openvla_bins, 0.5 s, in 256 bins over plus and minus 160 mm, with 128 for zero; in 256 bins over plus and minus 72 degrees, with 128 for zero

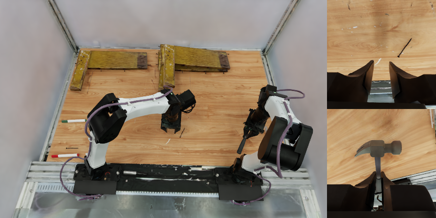R 380 116 935, 0 50 87, 86 44 -25, 10. L 35 96 957, 4 35 94, 100 6 -7, 31. Camera 934, -1 -48 -88

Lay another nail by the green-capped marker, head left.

128 128 128 128 128 128 0 162 127 139 125 136 143 96
